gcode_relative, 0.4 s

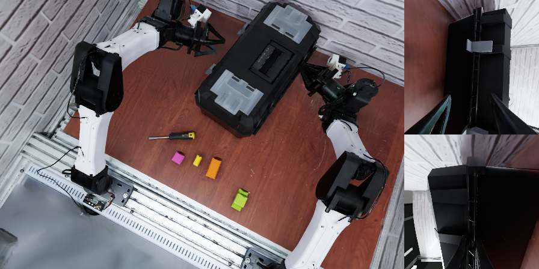R 620 -121 108, 35 94 -2, -1 -1 -100, 12. L 565 160 113, 31 -90 -32, 1 -33 94, 63. Camera 143 3 754, 20 10 -97, 44 -90 -1

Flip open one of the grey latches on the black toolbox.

T1 G91 G1 X0.0 Y0.0 Z0.0 A0.0 B0.0 C0.0 S0.0
T2 G91 G1 X35.0 Y1.9 Z-22.3 A-7.4 B4.5 C1.7 S65.4
